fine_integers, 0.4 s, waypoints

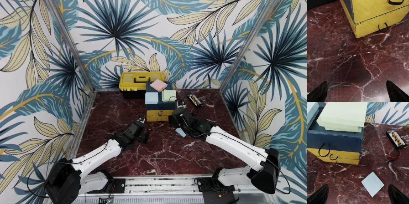R 313 -99 226, 76 6 -64, 11 -99 4, 94. L 274 128 113, 63 -20 -75, -34 -94 -4, 93. Camera -101 67 882, 62 -3 -78, -2 -100 2
31327,-9890,22611,-28306,-1875,-13261,9373,27377,12826,11285,28172,-5175,10715,9343

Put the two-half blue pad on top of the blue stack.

25205,-22080,18380,-27319,-3253,-13055,9368,30531,-4358,8497,26069,-8255,10543,9400
